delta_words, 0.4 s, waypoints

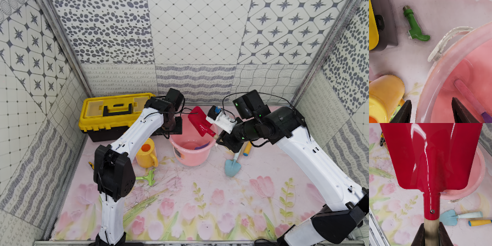R 124 592 405, -47 82 32, 55 -2 84, 18. L -55 725 540, 6 94 33, 100 -6 0, 55. Camera 889, 0 78 63, 100 0 0

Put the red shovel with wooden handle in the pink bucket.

R left 4 up 4 away 4 ccw 2 tipleft 2 close 18 L right 1 up 57 near 40 tipnear 3 cw 4 tipright 5 open 1
